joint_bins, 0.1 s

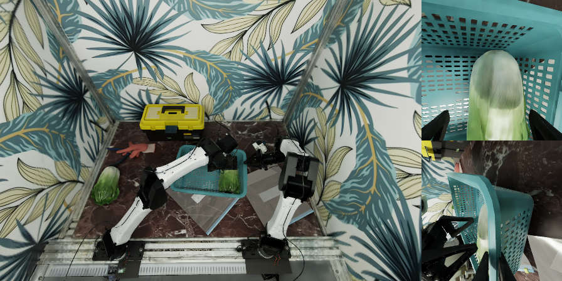R joints -16 115 82 -73 -59 -18, 354 -256 112, 9 86 -51, -7 -50 -86, 13. L joints -54 140 138 -65 -1 -51, 334 -147 108, 23 -29 -93, -8 -96 28, 93. Camera -109 -63 883, 62 -2 -79, -1 -100 1

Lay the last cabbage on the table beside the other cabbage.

128 128 128 128 128 128 16 128 133 127 135 128 128 255
